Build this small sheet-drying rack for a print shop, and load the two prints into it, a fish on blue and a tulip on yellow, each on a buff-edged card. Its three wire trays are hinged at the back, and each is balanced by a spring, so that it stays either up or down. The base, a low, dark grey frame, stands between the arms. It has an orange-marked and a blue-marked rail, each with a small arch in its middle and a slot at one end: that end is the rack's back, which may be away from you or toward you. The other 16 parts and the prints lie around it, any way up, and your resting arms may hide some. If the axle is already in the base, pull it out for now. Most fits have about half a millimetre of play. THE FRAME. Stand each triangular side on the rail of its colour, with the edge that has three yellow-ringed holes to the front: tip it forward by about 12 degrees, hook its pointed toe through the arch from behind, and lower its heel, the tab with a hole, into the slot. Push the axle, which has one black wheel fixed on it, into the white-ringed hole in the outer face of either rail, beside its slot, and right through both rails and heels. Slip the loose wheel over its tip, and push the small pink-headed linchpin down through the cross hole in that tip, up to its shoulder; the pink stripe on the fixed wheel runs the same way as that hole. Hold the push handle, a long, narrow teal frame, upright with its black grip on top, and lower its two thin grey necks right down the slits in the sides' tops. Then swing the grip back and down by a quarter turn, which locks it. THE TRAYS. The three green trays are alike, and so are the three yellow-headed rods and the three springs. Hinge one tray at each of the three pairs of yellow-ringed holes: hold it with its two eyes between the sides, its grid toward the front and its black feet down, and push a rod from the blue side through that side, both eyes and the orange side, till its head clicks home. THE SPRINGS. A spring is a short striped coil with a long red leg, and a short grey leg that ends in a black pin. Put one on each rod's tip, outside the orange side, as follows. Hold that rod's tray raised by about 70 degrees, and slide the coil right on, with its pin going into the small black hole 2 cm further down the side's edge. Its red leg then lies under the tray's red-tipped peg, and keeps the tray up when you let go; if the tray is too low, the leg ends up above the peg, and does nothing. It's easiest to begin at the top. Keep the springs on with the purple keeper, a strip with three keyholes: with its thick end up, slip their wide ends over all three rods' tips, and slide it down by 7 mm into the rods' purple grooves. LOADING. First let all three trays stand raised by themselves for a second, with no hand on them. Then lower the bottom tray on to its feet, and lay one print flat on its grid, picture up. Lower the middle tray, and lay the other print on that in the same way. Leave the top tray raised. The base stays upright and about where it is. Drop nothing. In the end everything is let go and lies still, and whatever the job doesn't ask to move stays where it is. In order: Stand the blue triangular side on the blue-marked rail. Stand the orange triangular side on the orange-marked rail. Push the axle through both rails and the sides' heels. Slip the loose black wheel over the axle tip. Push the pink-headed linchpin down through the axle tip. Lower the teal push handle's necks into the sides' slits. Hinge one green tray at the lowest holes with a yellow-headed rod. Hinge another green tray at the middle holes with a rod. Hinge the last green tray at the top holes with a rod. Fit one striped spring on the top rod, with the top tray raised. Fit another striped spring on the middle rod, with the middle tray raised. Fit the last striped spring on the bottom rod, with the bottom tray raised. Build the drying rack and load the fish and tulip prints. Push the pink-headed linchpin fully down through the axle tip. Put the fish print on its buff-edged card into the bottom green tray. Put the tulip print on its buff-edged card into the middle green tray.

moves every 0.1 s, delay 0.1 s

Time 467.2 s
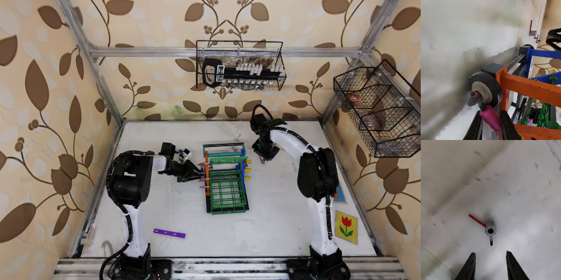C551 R562710398515597518573501432033 L490717377585551508551414501020

L494504499498499489500
L494505499498499489500
L494506499497498490500
L494509498497498491500
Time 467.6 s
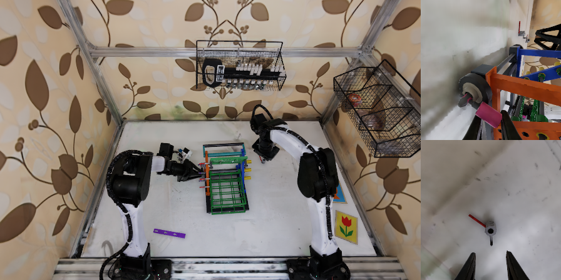C551 R562710398515597518573501432033 L491714378591542509542409497020

L491516495494497495500
L489521493492497497500
L489521493491496499500
L488521494492496500500
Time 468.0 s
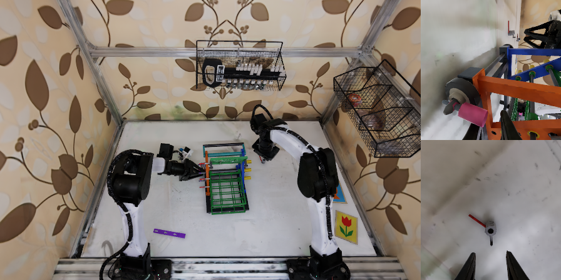C551 R562710398515597518573501432033 L492714377592537508538408496020

L488520494492496501500
L488519495492496501500
L487520495492496502500
L488520495492496502500
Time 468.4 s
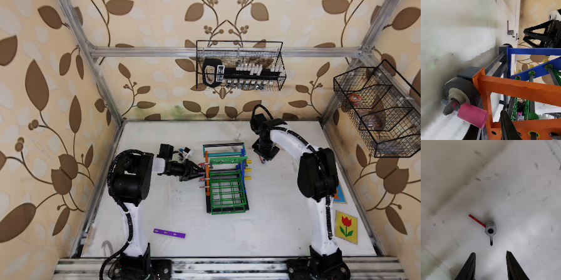C551 R562710398515597518573501432033 L492714377593537508537407497020

L489518495493496502500
L492512497495497501500
L496505500
L499501502
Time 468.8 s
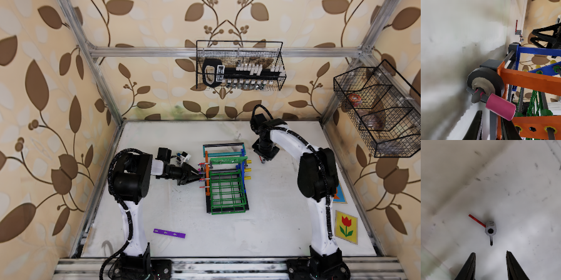C551 R562710398515597518573501432033 L489718375592538508538407504020

hold
hold
hold
hold
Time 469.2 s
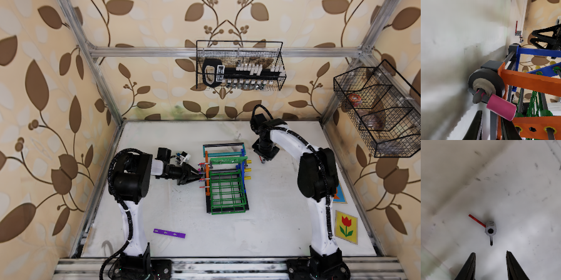C551 R562710398515597518573501432033 L489718376592538509538407504020

R501505506505508499500 L496502496500501501500
R502510512509516499500 L492502493499502501500
R503520513509517498500 L486501490499502501500
R503529511507515498500 L482499490498502501500
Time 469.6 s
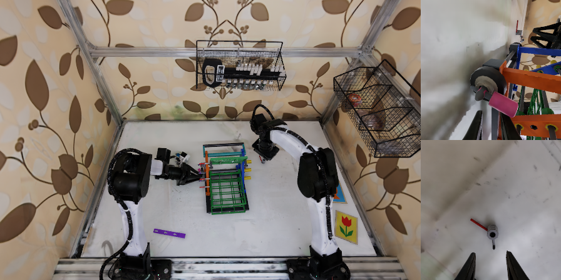C551 R563712400517596523566506425033 L486719374592539508539408505020

R504534506503509498500 L482495492
R505534502499504498500 L483491495
R504523500 L487489500502501499500
R504513499499501499500 L489489502
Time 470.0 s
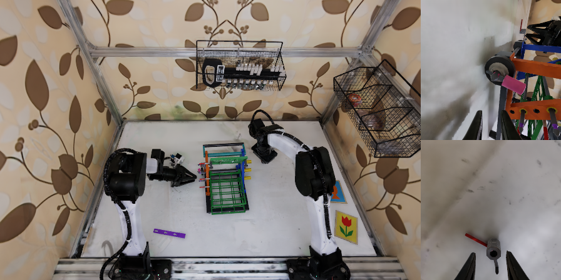C551 R563720401519596522563505422033 L481719374591540508540409505020

R503508498 L494490501
R502506498 L498490501
R502506498 L501492500
R502506498 L502493499
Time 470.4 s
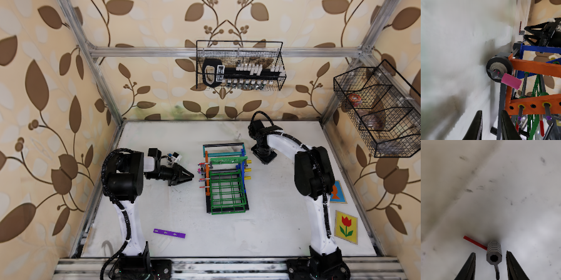C551 R563720401519596522563505422033 L479718374591541509540409505020

R502505499 L501493500
R502504500 L501493500
R501503500 L501493500
R501503500 L501494500
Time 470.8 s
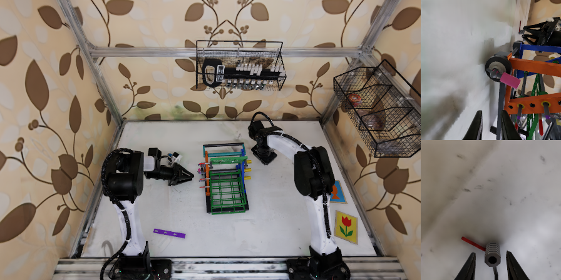C551 R563721400520596521563505422033 L479717374591540508540408504020

R501502499 L501496500
L501497500
L500498500
hold
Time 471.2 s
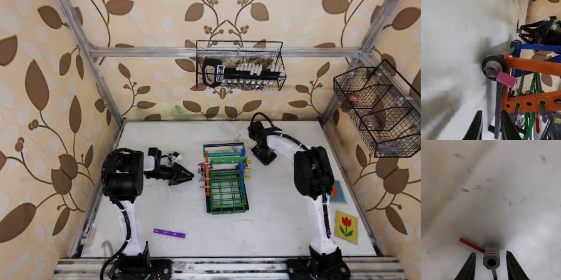C551 R564722400520596521563504422033 L480717374592539508539408504020

hold
hold
R500500500500501500467
R500500500500501500467
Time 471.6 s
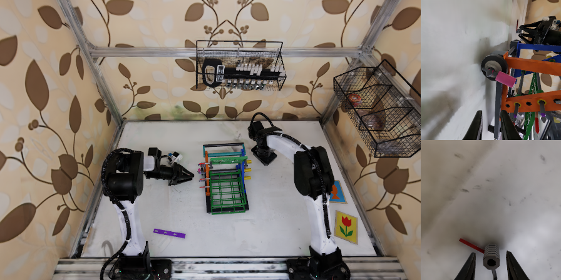C551 R564722400520596521562504422016 L480717374592539508538408504020

R500500500500500500485
R500500500500500500485
R500500500500500500485
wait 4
R501492495497499499490
R501485491495499499490
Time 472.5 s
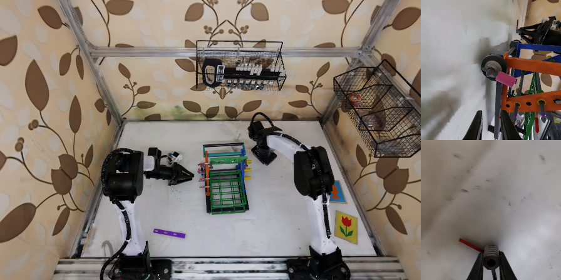C551 R564722400520596521562504422016 L480717374592539508538408504020

R493470492495495502490
R483457496498491506490
R469442499501486512490 L500499501502500500500
R460431499504482516490 L500499503503500500500
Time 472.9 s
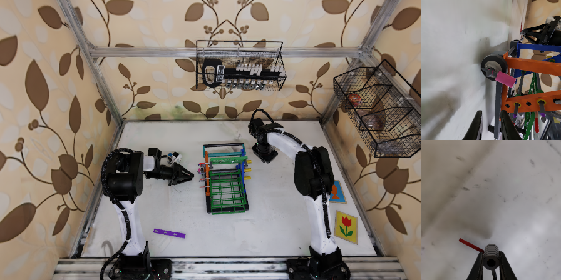C551 R563715399519597518565501424016 L480716374592539508538408504020

R450417498508478520490 L502492510512501501500
R445408496512475522490 L504484517520503501500
R442406492515472524490 L506469526532505502500
R442408488516469524490 L508457533542506502500
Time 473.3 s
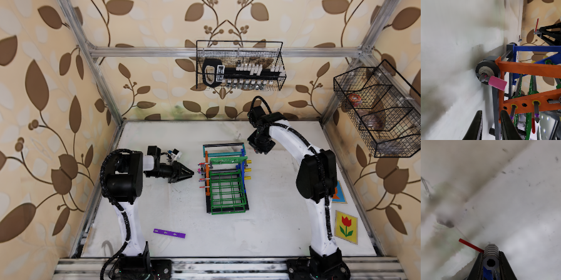C551 R550695400498596527576519438016 L480713377592538512539408491020

R441411481517467524490 L510443537549506503500
R440411478519465524490 L512433539553507503500
R442410472522464524490 L513425536555507503521
R444408469524464525490 L513422533555506503521
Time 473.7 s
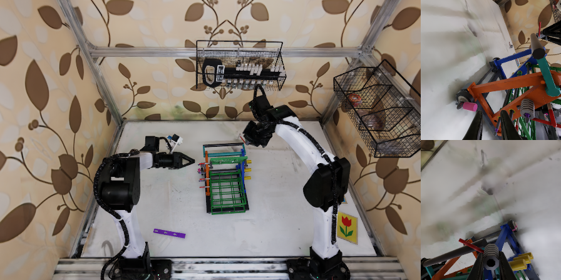C551 R536675394471590534584541464016 L482695387592532523539424449029

R448409463525464524490 L513419526555505503511
R452412460526464523490 L513415521555505503500
R456416456526465521490 L513411515556504503500
R460417453526466521490 L512407510556504503500
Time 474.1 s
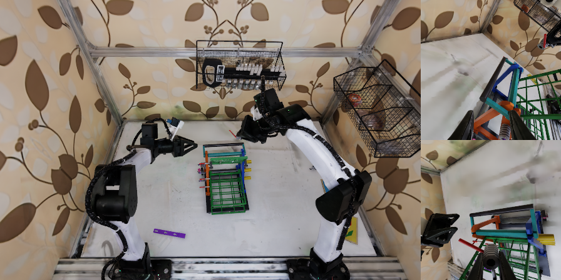C551 R525654383445575536580559498016 L485672392593521531537458417039

R467423454525469519490 L513404502556503502500
R473428456523473517490 L513401496556502501500
R480440463520478515490 L518402483555503496500
R484448468517482513490 L521403473555503493500
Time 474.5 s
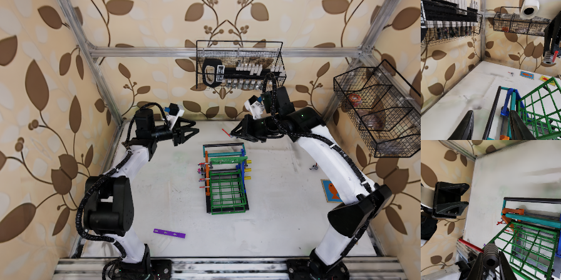C551 R519639372429562533570567524016 L488645390594506533533504406039

R489461478513488510490 L529429461543507488500
R491468485510491508490 L534457453530510485500
R492473489509493507490 L533486454516512486500
R493474490509493507490 L529499458509511487500
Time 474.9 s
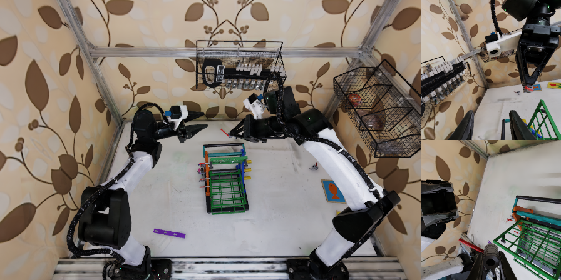C551 R518636369426559532567568529016 L500631374597486518521534408039

R493474490509494507490 L521504468504508490500
R493474490509494507490 L517508477500505493500
R493473490509494507490 L510503489500502495500
R494474490508494507490 L505498497500499496500
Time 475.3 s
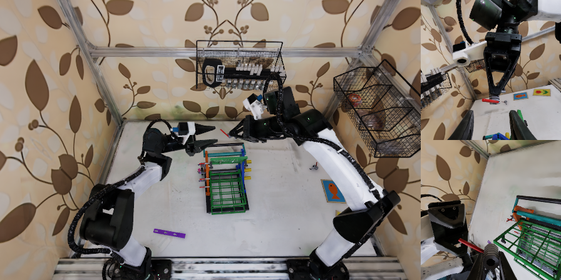C551 R517635368424557531565569532016 L505635366598482509515534407039

R496480493506496505490 L502495503500498496500
R497490497503498503490 L502495504500497497500
R498498500 L502496504499497497500
R499502501 L502497505499497497500
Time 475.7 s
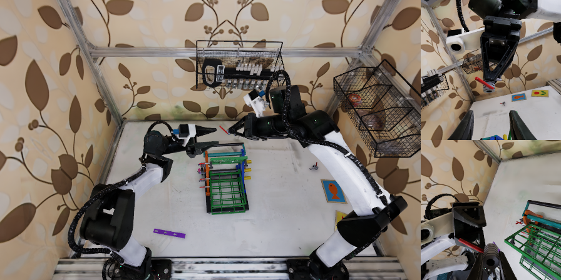C551 R516629366420551532560570539016 L506635365598482509515534407039

R500503502 L501497505499497497500
R500503502 L500498505499497497500
R500503502 L500499505499498498500
R500503501 L501501504
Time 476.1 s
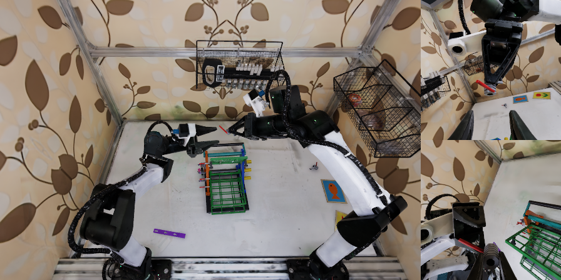C551 R516629366420551532560570539016 L506633365597479510517534408039

R500503501 L501503504
R500503501 L501504503
R500503501 L501503503
R500503501 L500502501
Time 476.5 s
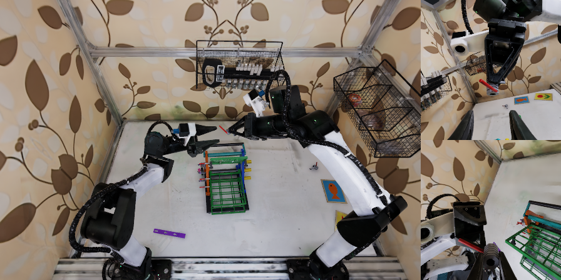C551 R516629366420551532560570539016 L506634366597479511518533407039

R500503501
R500503501
R500503501
R500503501
R500503501
R500503501
R500503501
R500502501
R500502501
hold
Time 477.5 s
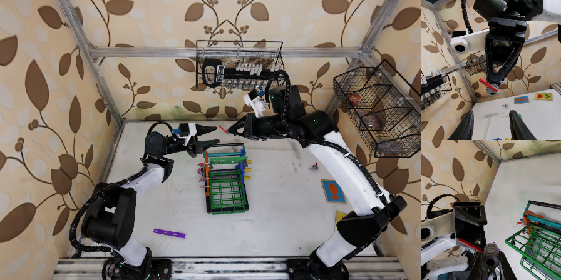C551 R516630367421552532561570538016 L506634366597479511518533407039

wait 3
L504501503499498501500
L509503507498496501500
L514503507497496502500
L518500507498495501500
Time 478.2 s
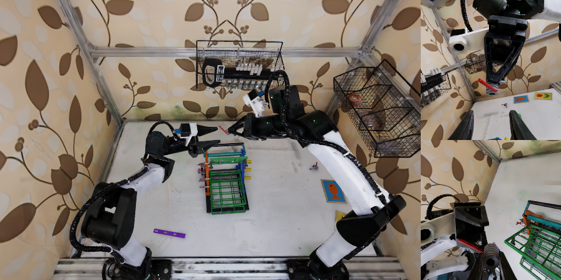C551 R516630367421552532561570538016 L508635367597480512518531407039

L516495505500497500500
L513491502
L507491503
L504494503
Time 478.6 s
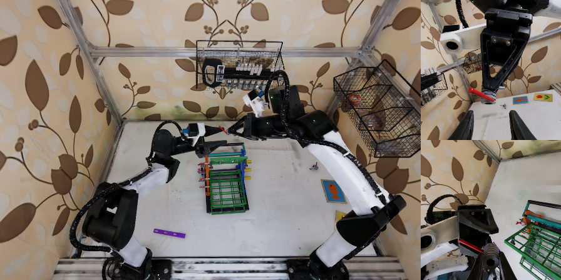C551 R516630367421552532561570538016 L513635367597481512518531406039

L501494503
L501494503
L501494502
L501493502
